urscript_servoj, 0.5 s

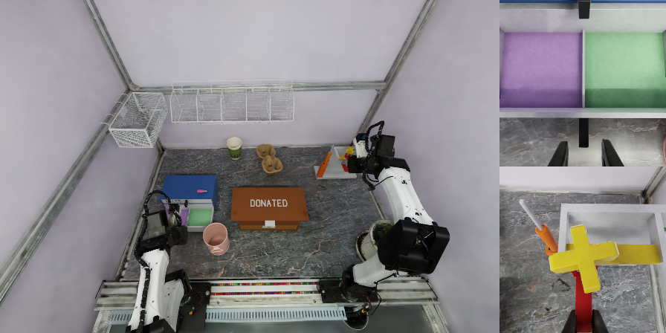R joints -13 90 83 -41 -9 -11, 427 -374 233, 68 1 -73, 2 -100 0, 12. L joints 18 44 26 -41 9 15, 208 338 80, 53 0 -85, 0 -100 0, 26. Camera -115 52 888, 63 0 -77, -1 -100 -1
servoj([-0.2244, 1.5702, 1.4514, -0.7179, -0.1653, -0.1917]) # right
rq_move(223) # right
servoj([0.3072, 0.7741, 0.4621, -0.7149, 0.1519, 0.2623]) # left
rq_move(183) # left

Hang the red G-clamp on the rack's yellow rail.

servoj([-0.2160, 1.5825, 1.4554, -0.7203, -0.1565, -0.1783]) # right
rq_move(255) # right
